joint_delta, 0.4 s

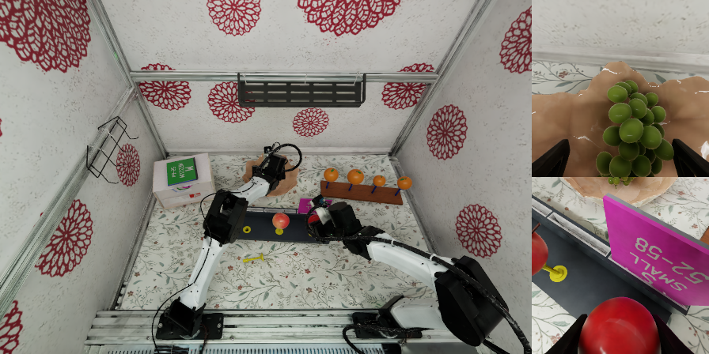R joints 31 79 39 -7 -1 1, 313 -113 102, 61 37 -70, 52 -85 0, 56. L joints -29 145 114 -9 -27 -22, 606 61 60, 82 7 -57, 9 -100 1, 92. Camera -115 75 894, 63 -1 -78, 0 -100 0

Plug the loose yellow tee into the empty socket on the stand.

R500500500500500500490 L487426449430509520501
